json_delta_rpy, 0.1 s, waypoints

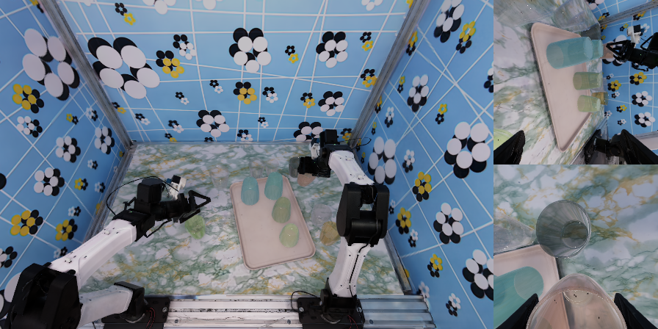R 476 -293 116, 40 19 -90, 0 -98 -20, 71. L 288 113 167, 39 -79 -47, -5 -52 85, 91. Camera -112 -50 876, 63 1 -77, 0 -100 -1

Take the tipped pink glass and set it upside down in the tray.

{"right": {"position": {"x": -8.1, "y": 11.5, "z": 63.9}, "rotation": {"roll": 10.6, "pitch": -0.7, "yaw": 1.0}, "grip": 0.32}, "left": {"position": {"x": 10.5, "y": -17.2, "z": 37.3}, "rotation": {"roll": -16.1, "pitch": -0.7, "yaw": 2.6}}}
